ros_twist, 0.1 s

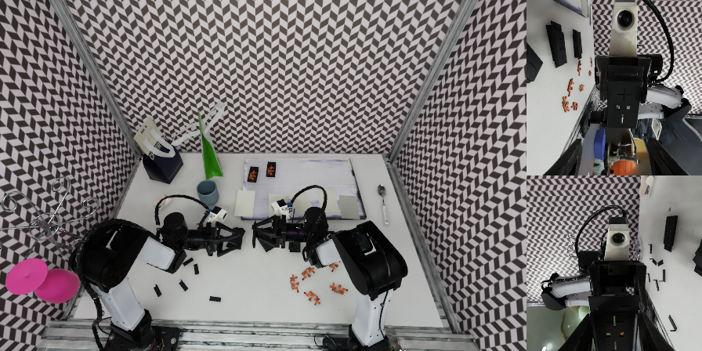R 286 -4 144, 1 100 -3, -2 -3 -100, 38. L 256 56 136, 4 -100 -2, 4 -2 100, 61. Camera -102 -61 881, 64 5 -77, 6 -100 -2

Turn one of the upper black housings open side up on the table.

right_twist: {linear: {x: -0.030, y: -0.009, z: -0.043}, angular: {x: -0.56, y: -0.27, z: 0.32}}
right_gripper: {position: 0.035}
left_twist: {linear: {x: -0.011, y: 0.082, z: -0.028}, angular: {x: 0.52, y: 0.05, z: 0.09}}
left_gripper: {position: 0.062}
